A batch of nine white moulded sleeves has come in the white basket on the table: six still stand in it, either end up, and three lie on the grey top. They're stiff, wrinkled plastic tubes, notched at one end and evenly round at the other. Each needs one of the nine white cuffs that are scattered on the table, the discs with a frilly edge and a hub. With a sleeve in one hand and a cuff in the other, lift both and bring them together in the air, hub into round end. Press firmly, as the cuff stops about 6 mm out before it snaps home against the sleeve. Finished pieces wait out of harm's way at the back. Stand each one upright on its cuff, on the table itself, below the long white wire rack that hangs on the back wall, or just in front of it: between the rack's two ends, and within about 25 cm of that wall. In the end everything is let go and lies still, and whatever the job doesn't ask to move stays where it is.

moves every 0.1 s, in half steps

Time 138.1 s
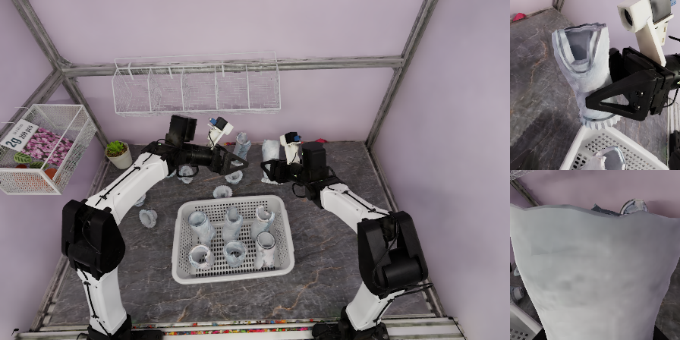C549 R509663396433538563574542553055 L490649386589541518539449424088

R469466481544482489490 L495528482497510520500
R465468479537484493490 L495526487496508518500
R470468480531488494490 L493526488494506515500
R474474478527490494490 L494520490495504512500
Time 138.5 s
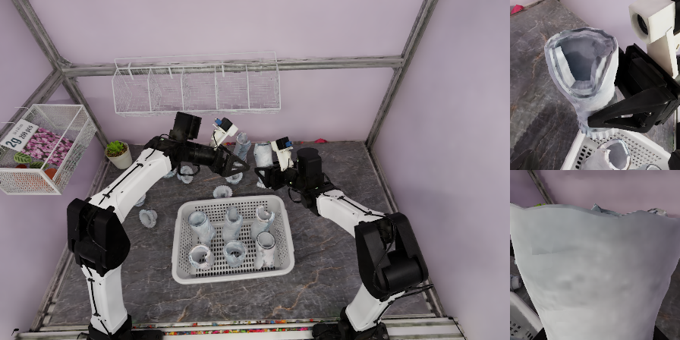C549 R504663392429533562570531564055 L490650385587547515539453421088

R475478480523490496490 L494518490496504509500
R480478486521494497490 L494516490496504509500
R491478492518498499490 L493512492495504507500
R493482492513498499490 L494510494496502505500
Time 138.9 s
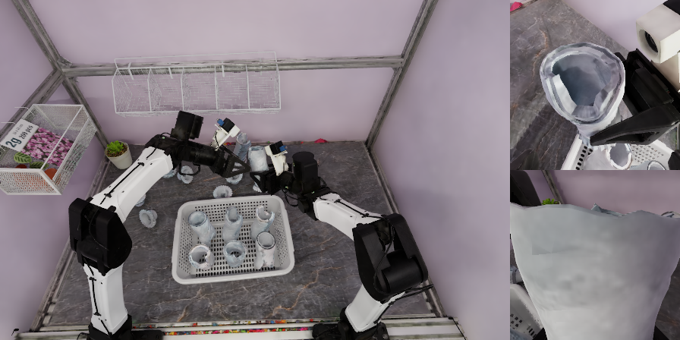C549 R501664390426532560567526569055 L491650385586549515539455420088

R493482492512500500490 L497510495496502505500
R492484491509498500490 L497508495
R490488487507498501490 L498506497
R493486492507500501490 L496506498
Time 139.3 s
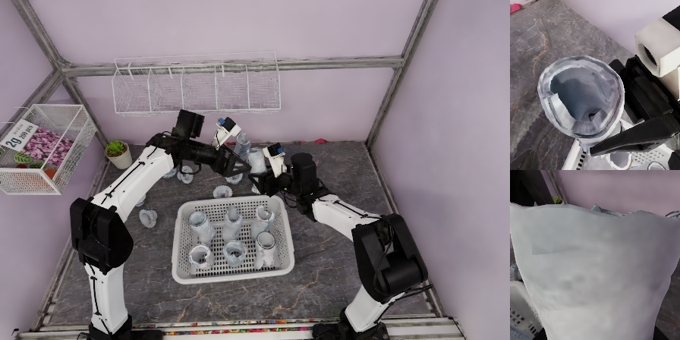C549 R499664388426532559566525570055 L491649385586549515539456419088

R497486495507500501490 L495510496
R499482498507502501490 L494512494495500503500
R502482499507502501490 L494514494495500503500
R502482499507502501490 L493514495495500503500
R502482499507502501490 L493514495495500503500
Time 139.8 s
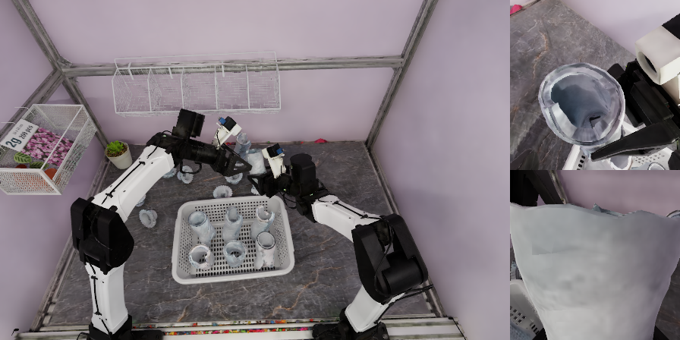C549 R499664388425532558566524571055 L492649385586549515539456419088

R502484499507502501490 L493512495495500503500
R501488502 L493512495
R501496502 L494512497
L496508498
